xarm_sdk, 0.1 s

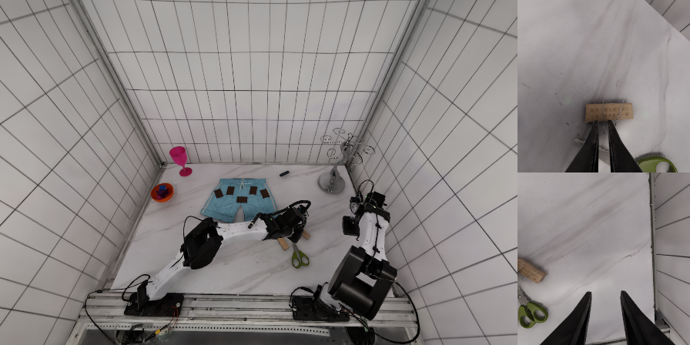R 261 -454 112, 29 -10 -95, -13 -99 6, 38. L 291 -252 33, 34 -55 -76, -69 -70 20, 10. Camera -124 -89 880, 67 2 -74, 2 -100 -1
right.set_servo_cartesian([261.1, -453.8, 112.4, 176.3, -17.5, -6.3])
right.set_gripper_position(351)
left.set_servo_cartesian([291.2, -251.5, 33.5, 165.7, -38.0, -35.7])
left.set_gripper_position(96)

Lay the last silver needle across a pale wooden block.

right.set_servo_cartesian([261.3, -453.8, 112.7, 176.3, -17.6, -6.3])
right.set_gripper_position(359)
left.set_servo_cartesian([288.8, -245.7, 69.1, 165.3, -38.1, -35.5])
left.set_gripper_position(271)
